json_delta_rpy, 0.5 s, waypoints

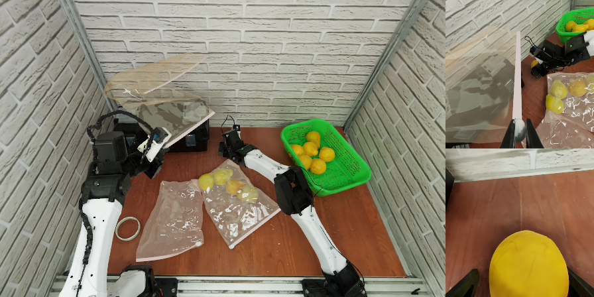R 591 16 19, 73 9 -68, 1 -99 -12, 90. L 330 242 331, 78 -46 -42, -61 -72 -33, 10. Camera -120 64 895, 63 0 -78, 0 -100 1

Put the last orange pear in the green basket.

{"right": {"position": {"x": 11.0, "y": -5.5, "z": -5.8}, "rotation": {"roll": -0.2, "pitch": 0.4, "yaw": 0.7}, "grip": 0.40}, "left": {"position": {"x": 0.0, "y": 0.0, "z": -0.3}, "rotation": {"roll": 0.0, "pitch": 0.2, "yaw": 0.0}, "grip": 0.00}}
